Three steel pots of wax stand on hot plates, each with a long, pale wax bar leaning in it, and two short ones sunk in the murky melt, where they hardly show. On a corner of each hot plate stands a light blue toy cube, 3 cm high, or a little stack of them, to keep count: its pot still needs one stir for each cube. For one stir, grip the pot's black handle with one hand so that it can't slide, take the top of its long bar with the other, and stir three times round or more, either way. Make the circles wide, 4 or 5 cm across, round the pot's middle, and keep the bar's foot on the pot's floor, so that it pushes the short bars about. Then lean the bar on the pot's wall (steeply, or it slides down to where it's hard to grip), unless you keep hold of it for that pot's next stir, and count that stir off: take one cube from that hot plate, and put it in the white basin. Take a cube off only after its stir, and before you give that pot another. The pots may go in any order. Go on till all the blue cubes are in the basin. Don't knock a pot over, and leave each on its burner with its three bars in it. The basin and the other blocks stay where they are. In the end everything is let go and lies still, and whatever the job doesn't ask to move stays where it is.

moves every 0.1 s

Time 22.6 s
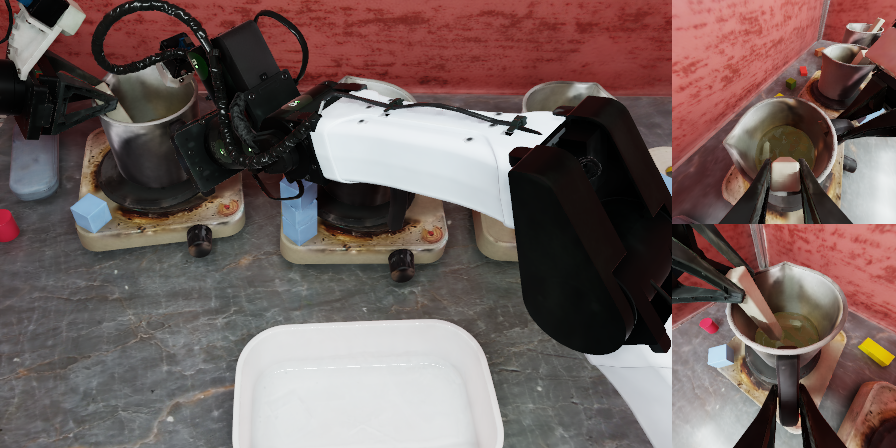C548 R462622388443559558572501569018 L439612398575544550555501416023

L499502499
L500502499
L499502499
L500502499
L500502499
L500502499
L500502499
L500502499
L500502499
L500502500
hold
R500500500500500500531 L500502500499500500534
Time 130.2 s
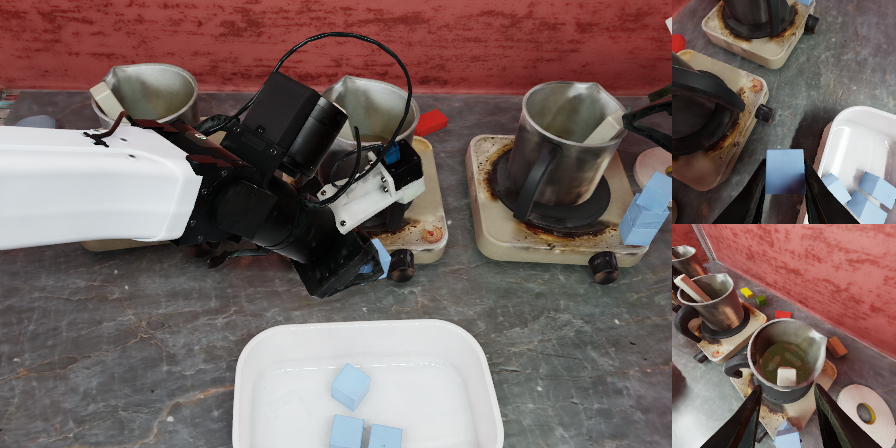C548 R585604385446553565575496566047 L515627348558577527542501409029

L520488459500518502490
L520490458499518502490
L520491458499518502490
L521497459499517502490
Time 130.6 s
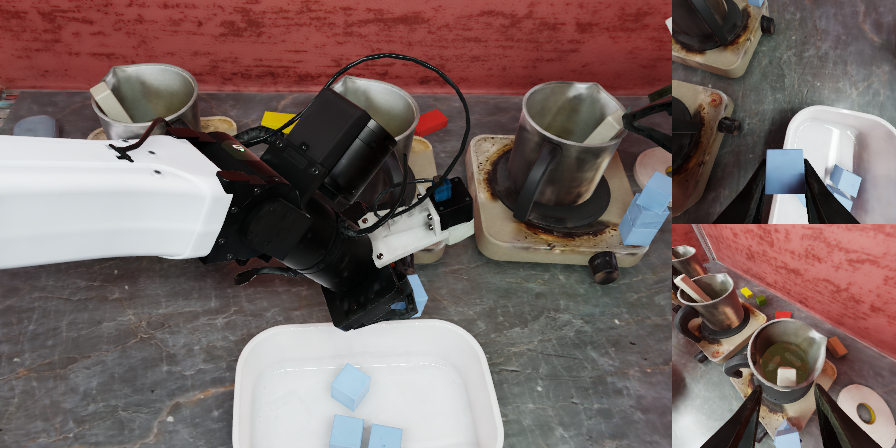C548 R585604385446553565575496566047 L523626336559579516526501403029

L521504460499516503490
L518510463499514503490
L515520468498513504490
L512526473498511503490
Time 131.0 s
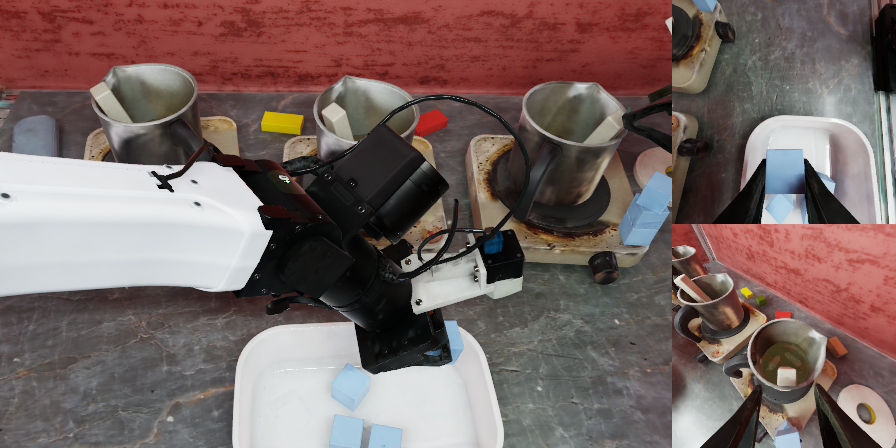C548 R585604385446553565575496566047 L530629325558581507512500401029

L508531483499509502490
L505532489500507501490
L500525493500505500490
L499523495500504500490
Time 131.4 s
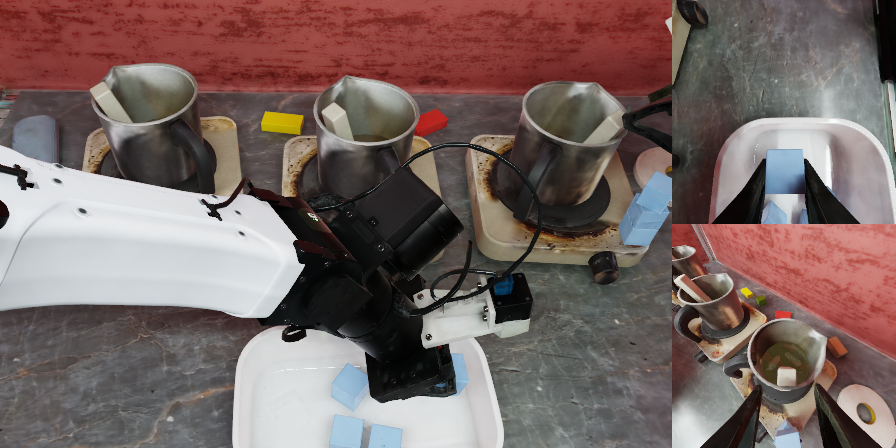C548 R585604385446553565575496566047 L531637323557582504508500400029

L499520495500503499490
L499520495500503499490
L498518494
L498515495
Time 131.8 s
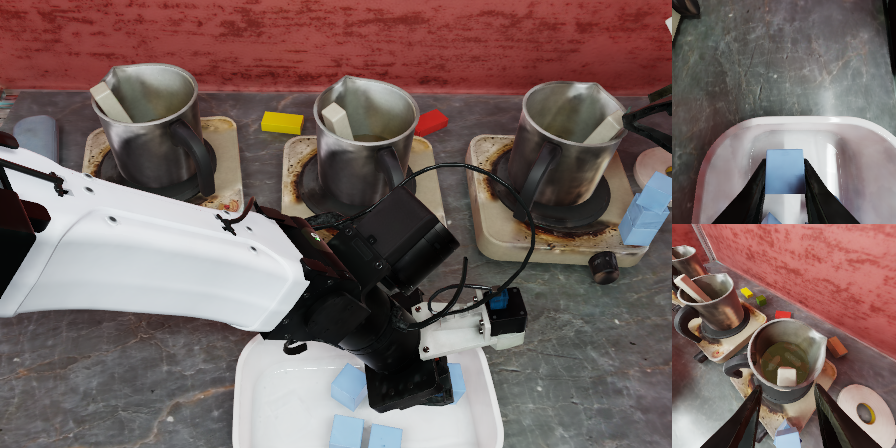C548 R585604385446553565575496566047 L532642323557582504507500400029

L499513495
L498514494
L496516494
L496517493
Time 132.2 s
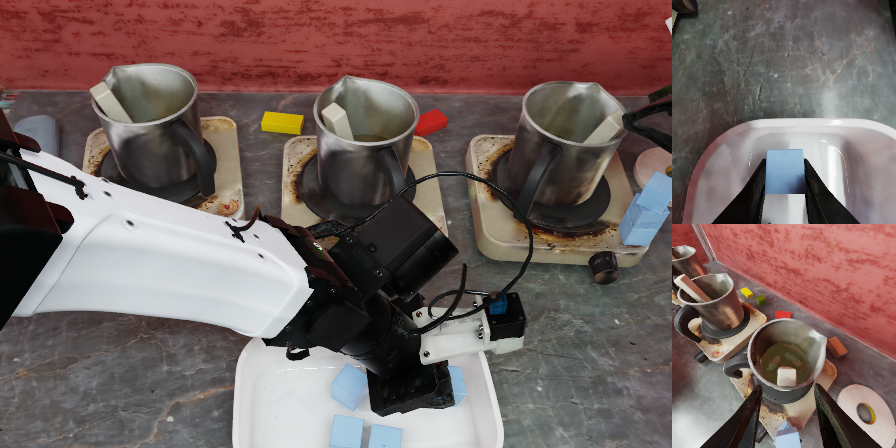C548 R585604385446553565575496566047 L532644324558581505507501400029

L496516493
L496513494
L496509493
L496506494
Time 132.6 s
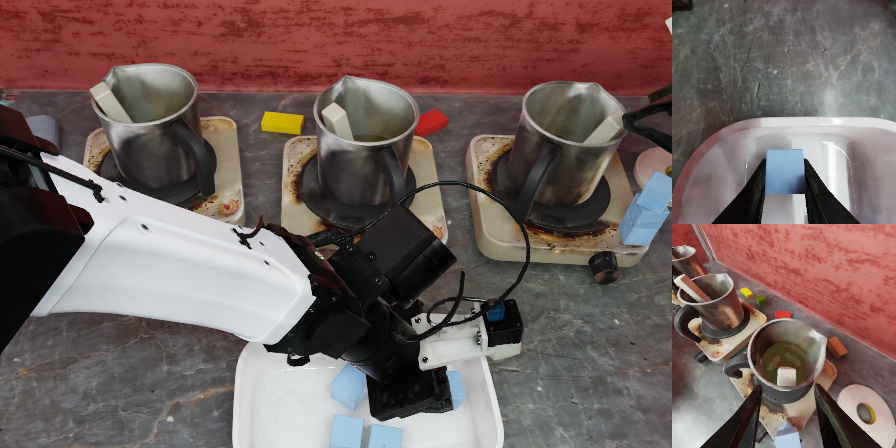C548 R585604385446553565575496566047 L532646324558581505507501400029

L496506493
L495506493
L495507493
L496506494
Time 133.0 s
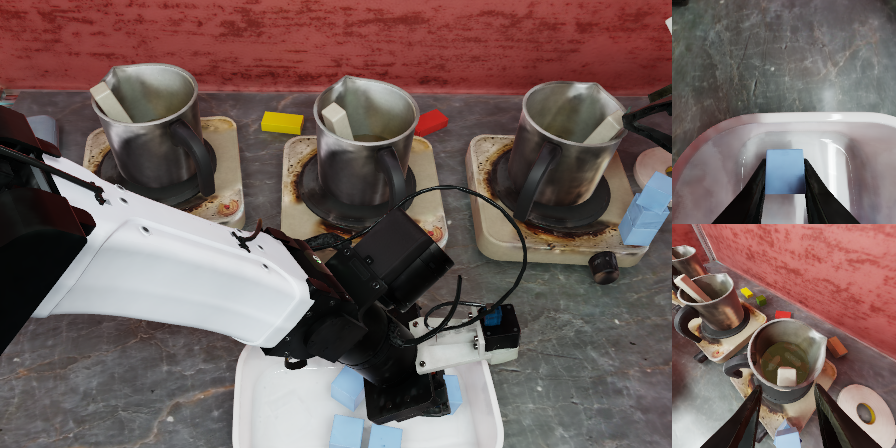C548 R585604385446553565575496566047 L532648323557582504506500400029

L498503496
L500500498
hold
hold
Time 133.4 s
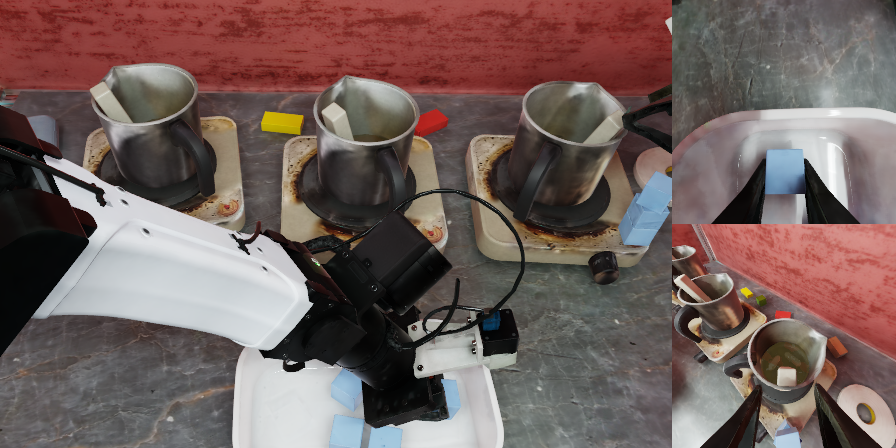C548 R585604385446553565575496566047 L531648322558582503505500400029

hold
hold
L499500500500500500514
L500500500500500500513
L500500500500500500511
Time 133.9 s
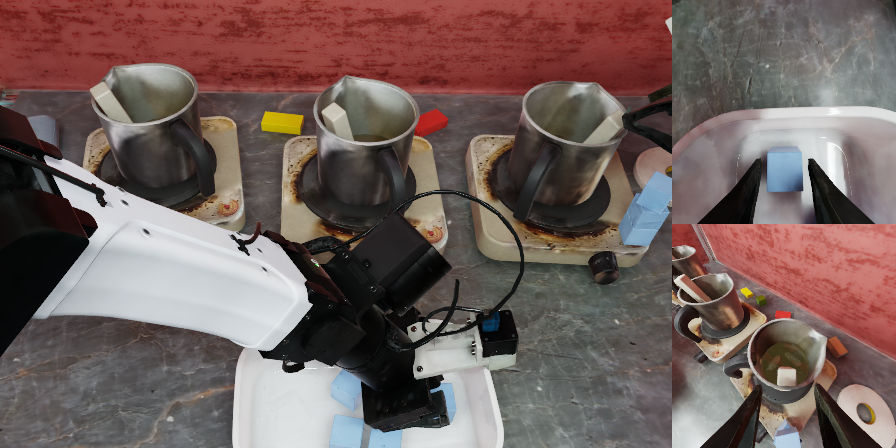C548 R585604385446553565575496566047 L531648322558582503505500400041

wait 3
L500494500
L500489500
L500475500
L500461500
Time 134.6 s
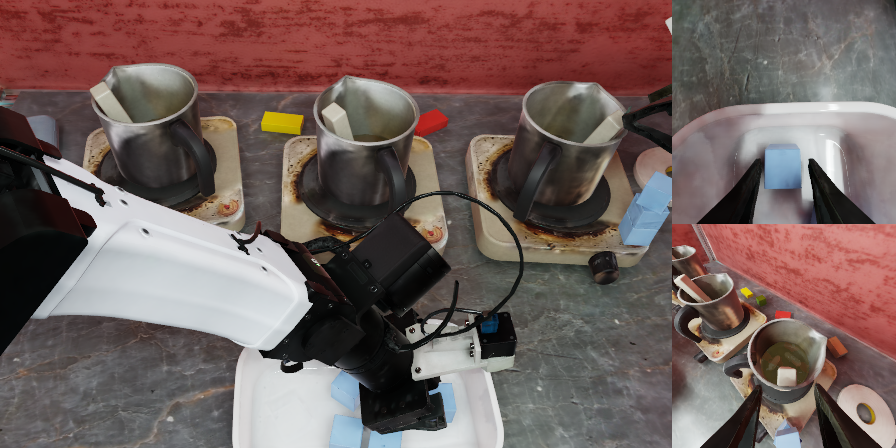C548 R585604385446553565575496566047 L530648321556583501505499400041

L502444501
L503433502502499497500
L503439506502496496500
L501451508501493497500
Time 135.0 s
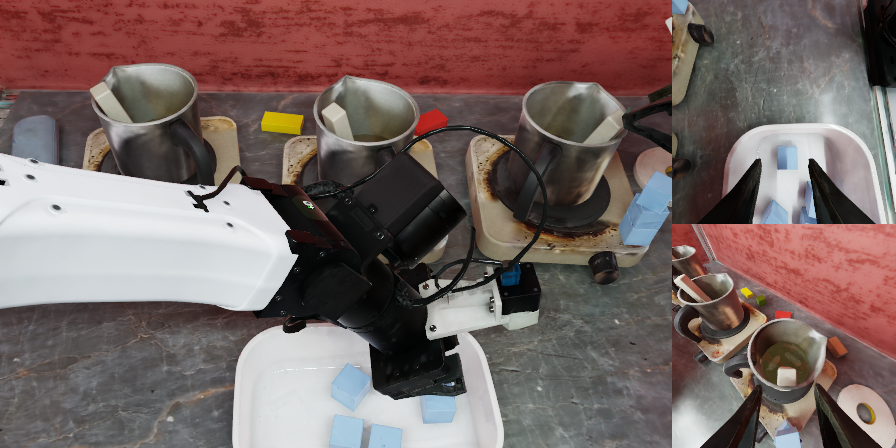C548 R585604385446553565575496566047 L533631323560580504505501400041

L505463518501487496500
L509468528502482495500
L514469539504478492500
L518470545505475489500
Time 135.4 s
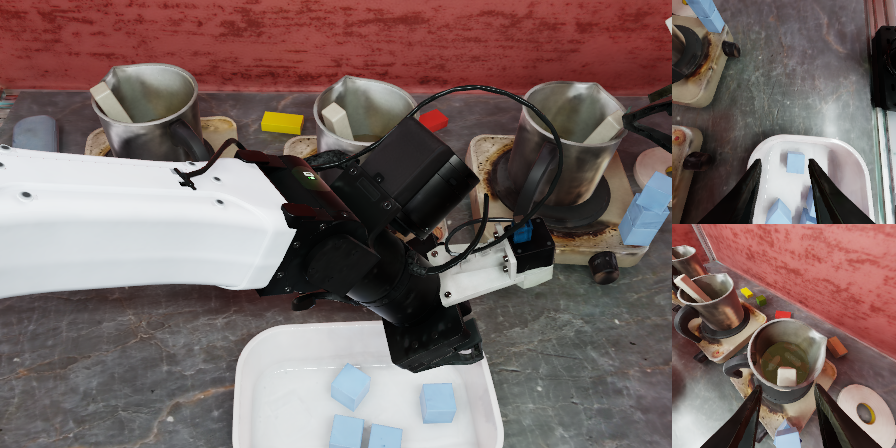C548 R585604385446553565575496566047 L536624328563577513517502402041

L520475548506473488500
L521480551507472487500
L521482552507471487500
L522480553508471486500
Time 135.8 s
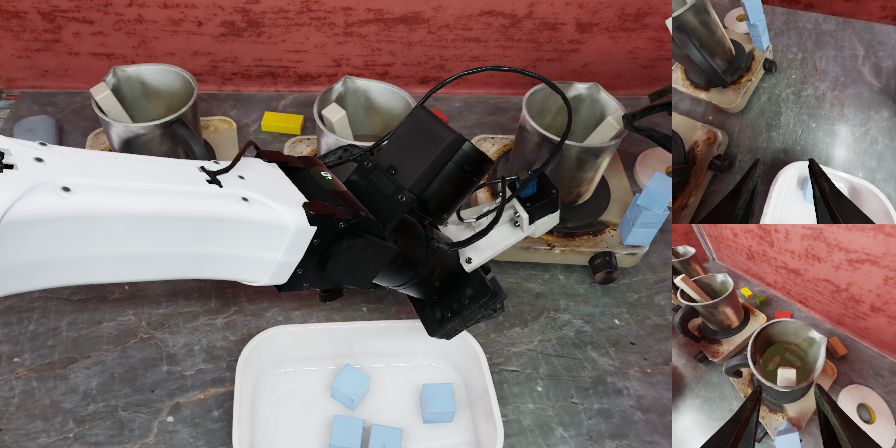C548 R585604385446553565575496566047 L541622339564571530539504408041

L523477553508471485500
L523476553509471484500
L523477555509471483500
L523479554508472484500
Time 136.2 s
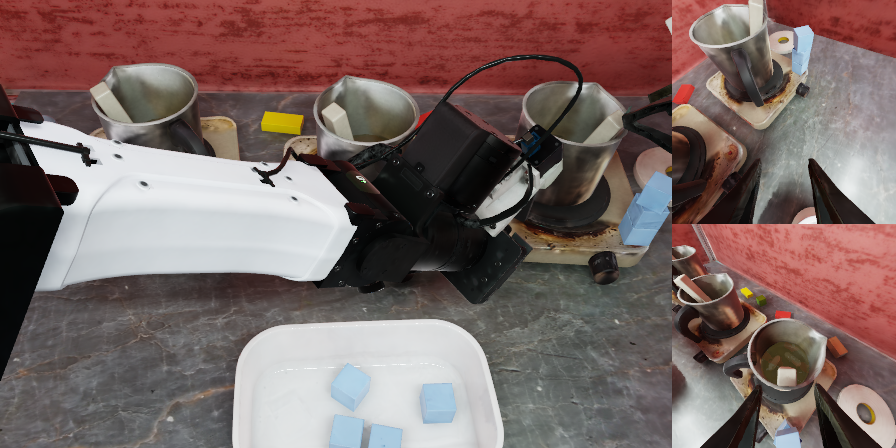C548 R585604385446553565575496566047 L547621352561562549560504420041

L517480542507478487500
L515482537506481488500
L513483533506483489500
L514485532506484490500
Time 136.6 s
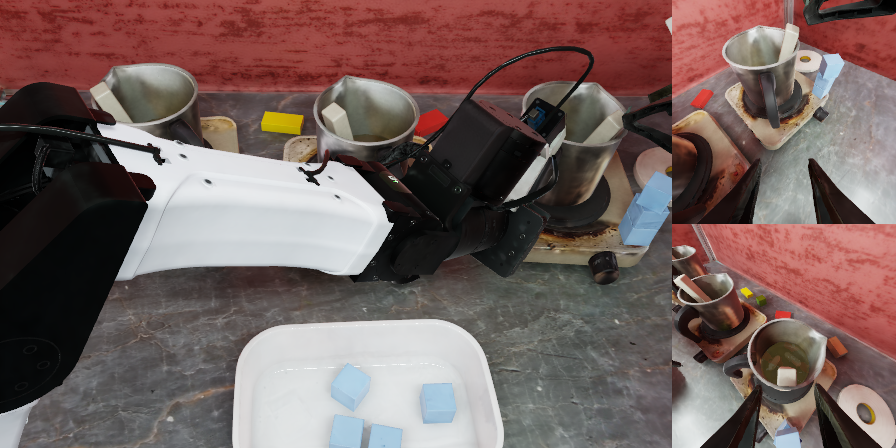C548 R585604385446553565575496566047 L551620362557555561572502431041

L512488529505486491500
L507488521504489493500
L506488519504491494500
L506488517504492495500
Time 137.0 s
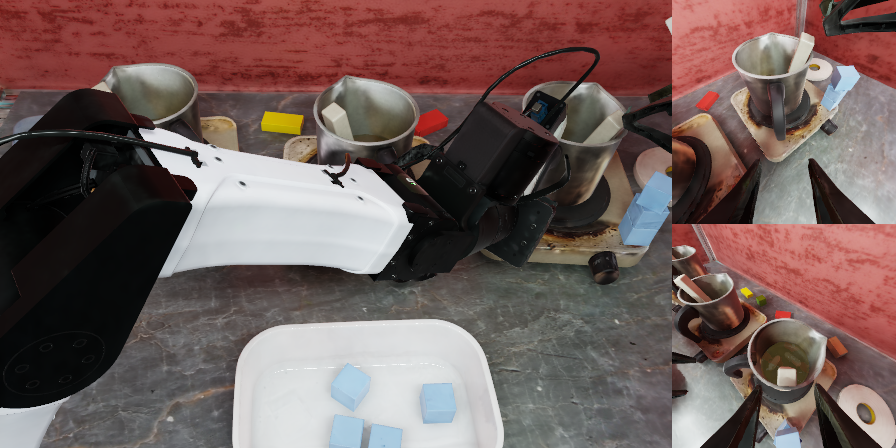C548 R585604385446553565575496566047 L553620366555552566576501436041

L507489518504492495500
L507491517503493495500
L506493516503493495500
L506492516503493495500
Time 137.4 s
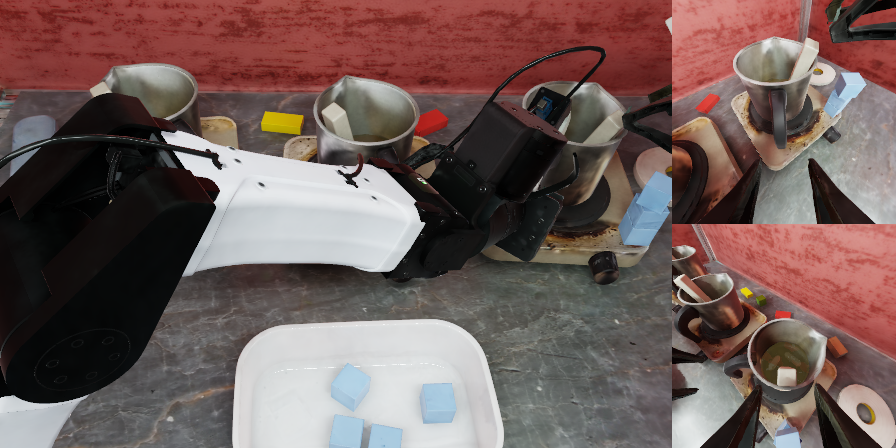C548 R585604385446553565575496566047 L555621368554551568578500438041

L504491516503493496500
L503490514503494496500
L501489512503495496500
L500489511503495496500
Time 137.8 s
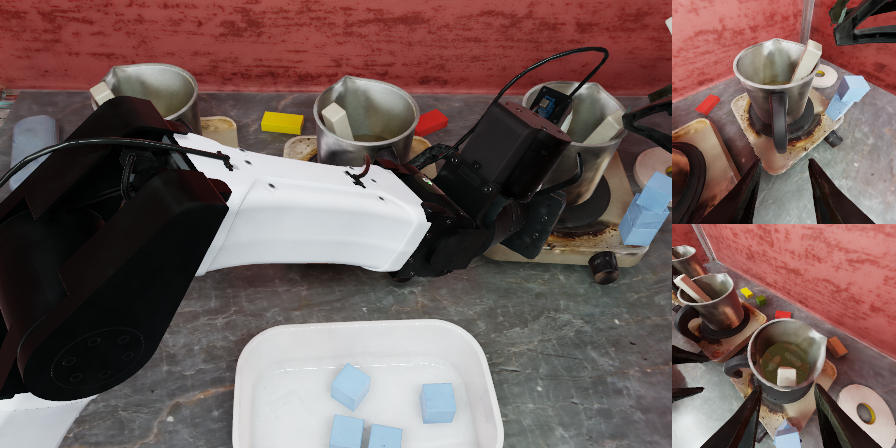C548 R585604385446553565575496566047 L556621369553550568579500438041

L500490510503495496500
L500490510502495497500
L500491510502495497500
L500492509502496498500
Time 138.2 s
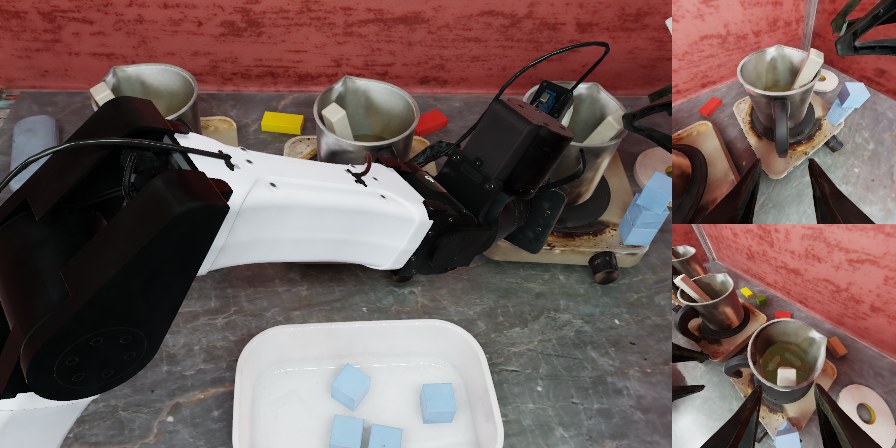C548 R585604385446553565575496566047 L557619371553548570580499440041

L500495505501497498500
L499498503
hold
hold
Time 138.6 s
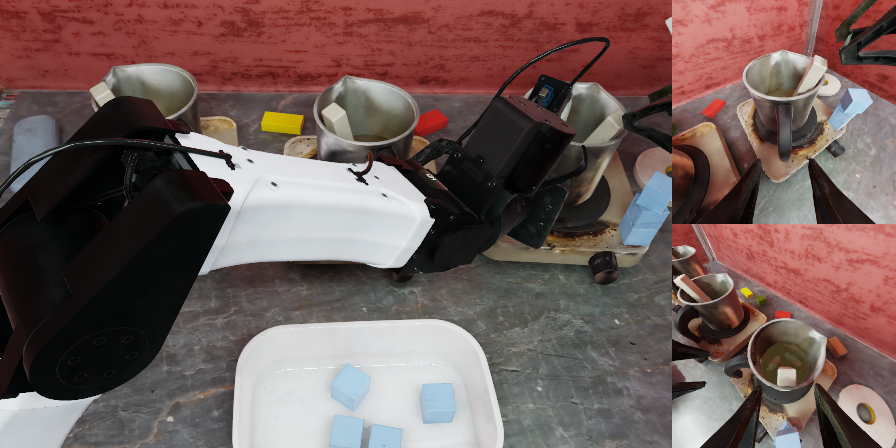C548 R585604385446553565575496566047 L556618371552547572581499442041

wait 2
R496505506499501500500 L506504505502500499507
R492509511499502500500 L509508510503500498507
R492510511 L509509510503500499500
R494515511497503500500 L507509510503500499500
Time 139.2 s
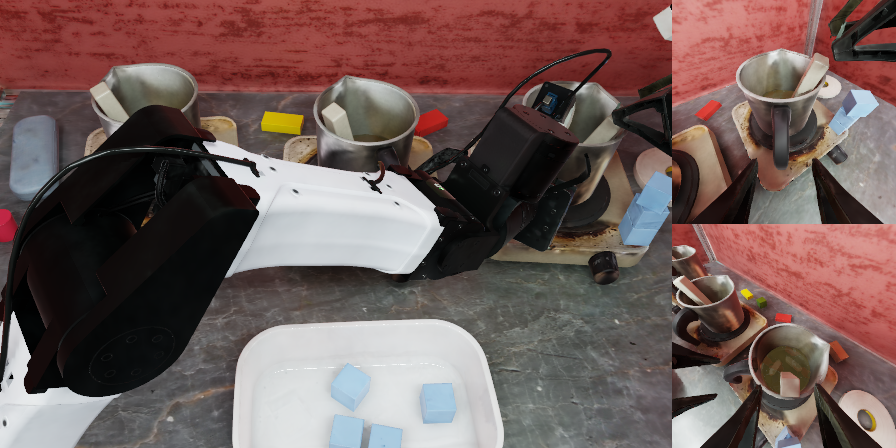C548 R582603387446553566575494566047 L559622373552545572582498442048

R498518511496504501500 L506505511503500499500
R498520511496504501500 L506500512504500498500
R498518508496503501500 L503499510504500499500
R499517507496503501500 L502500508503500500500
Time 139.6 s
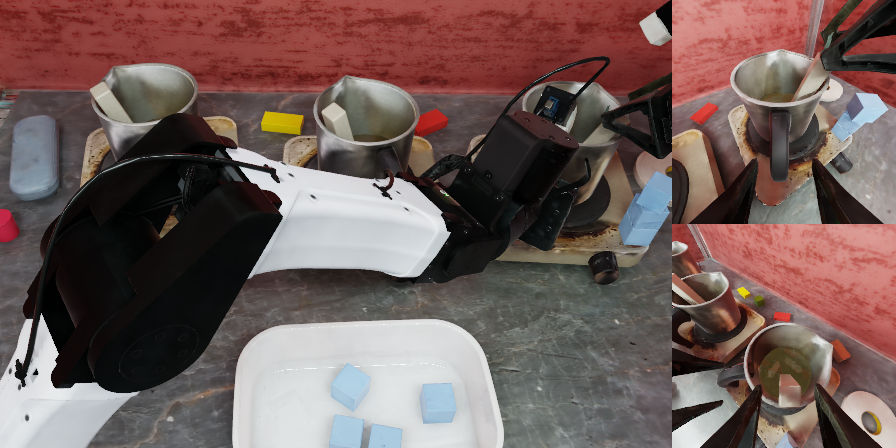C548 R581606389448554566576495565047 L561623376553542573582498442048

R500517506497502501500 L501501507
R500519505497502501500 L502501507
R500521505497502501500 L501503508502500500500
R499519505497502501500 L501504507
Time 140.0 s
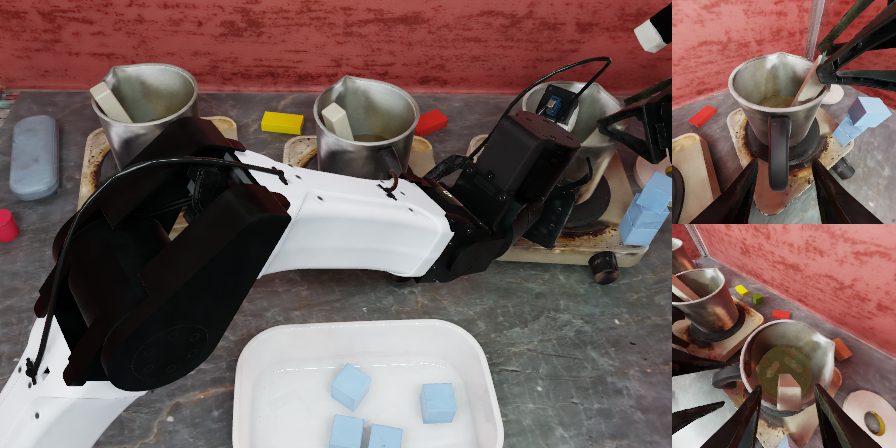C548 R581609389448554566577495564047 L562624377553541574582498443048

R500514505497502501500 L500503505
R500511504497502501500 L499501504
R500510503498501501500 L499499503
R500510503 L499498503
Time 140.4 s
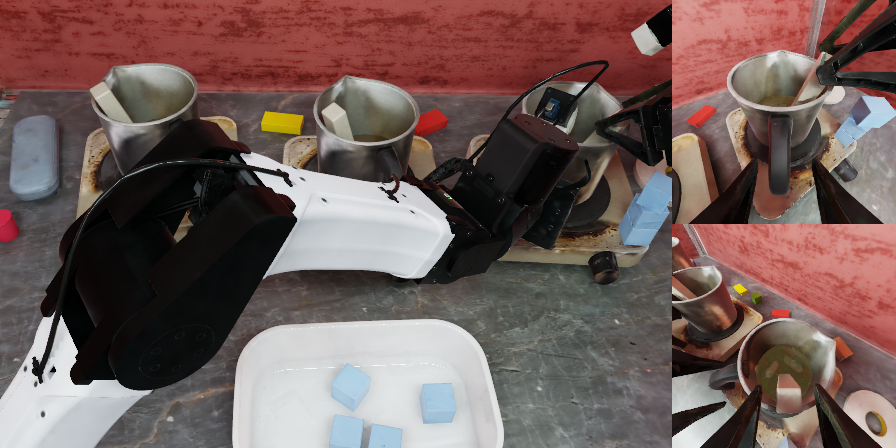C548 R581610390449554567577495563047 L563624378553541574582498443048

R500510503 L498499503
R500509502497501501500 L498500502
R500506501
R500503500
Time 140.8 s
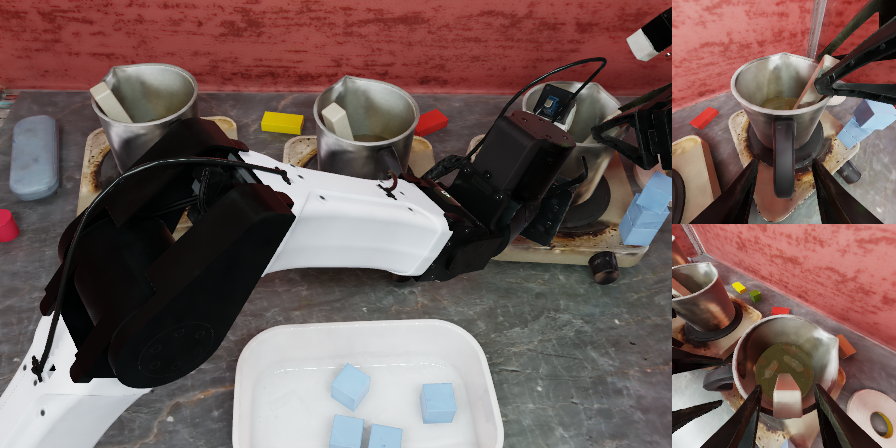C548 R581612390449555566578497563047 L562624379553540575582499443048

hold
hold
R500500500500500500460 L500501499500500500460
R500500500500500500460 L500501499500500500460
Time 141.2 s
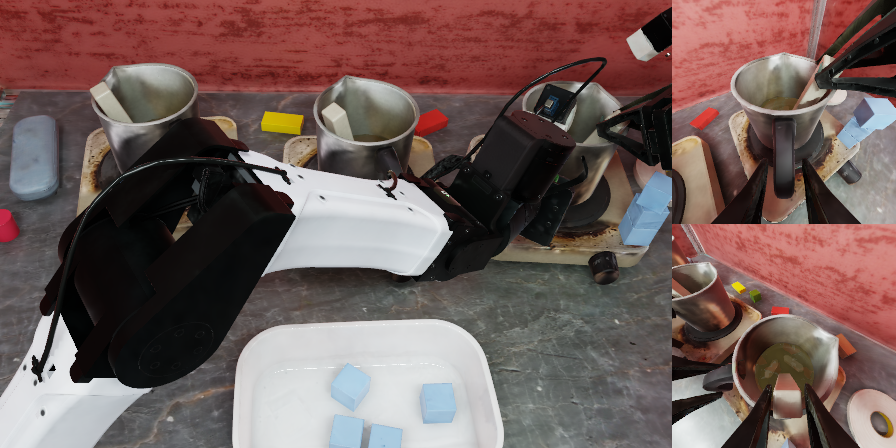C548 R581612390449555566578497563028 L562624379553540575582499443029

R500500500500500500472 L500501499500500500471
R500500500500500500478 L501501498500500500484
R500500500500500500478 L500501498500500500484
R500500500500500500478 L500501499500500500484
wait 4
R500499504497500498490
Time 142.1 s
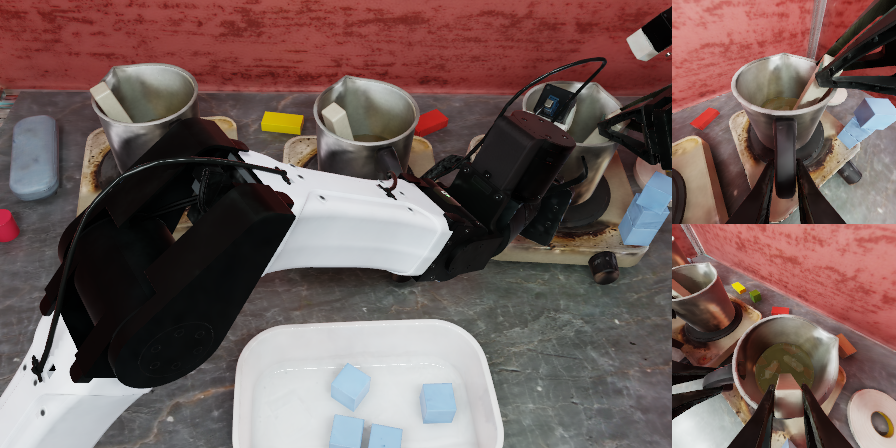C548 R581612390449555566578497563023 L562624379553540575582499443017

R500499509495500497490
R499498518490500494490
R498498525486500491490
R493499529484500489490
